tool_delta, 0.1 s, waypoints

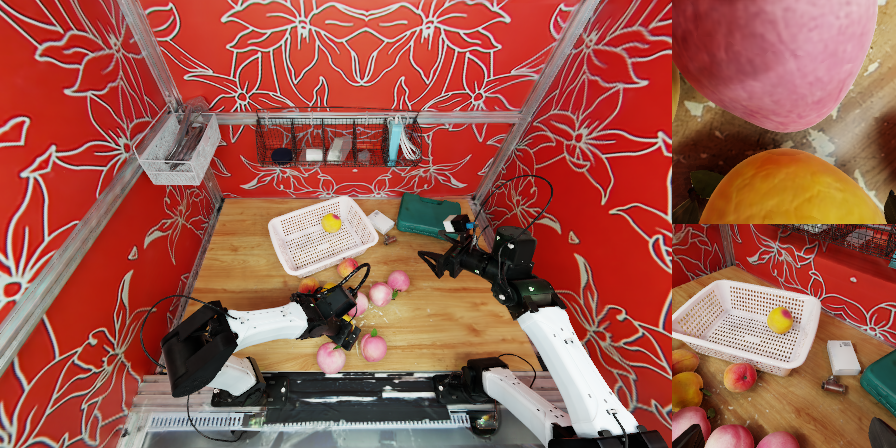R 253 570 415, -64 34 69, 73 -2 68, 88. L 18 835 292, 33 92 21, 78 -14 -61, 98. Camera 869, 0 76 65, 100 0 0

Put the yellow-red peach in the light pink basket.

R502477438516503498500 L500500499500500500501
